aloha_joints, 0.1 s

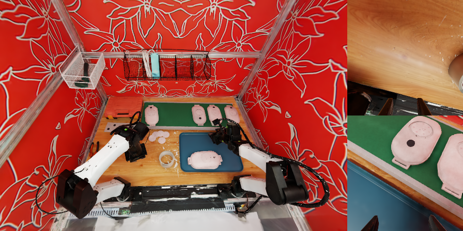R joints 7 70 27 3 -13 -19, 325 -226 91, 72 31 -62, 48 -87 12, 58. L joints -27 67 54 -77 0 -47, 150 224 120, 0 0 -100, 34 -94 0, 30. Camera -150 61 856, 63 -4 -78, -3 -100 2
[-0.478, 1.174, 0.938, -1.344, 0.004, -0.826, 0.34, 0.122, 1.223, 0.472, 0.050, -0.225, -0.336, 0.64]

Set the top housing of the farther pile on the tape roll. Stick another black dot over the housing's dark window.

[-0.356, 1.232, 0.951, -1.298, 0.003, -0.772, 0.33, -0.003, 1.152, 0.514, -0.236, -0.487, -0.676, 0.64]
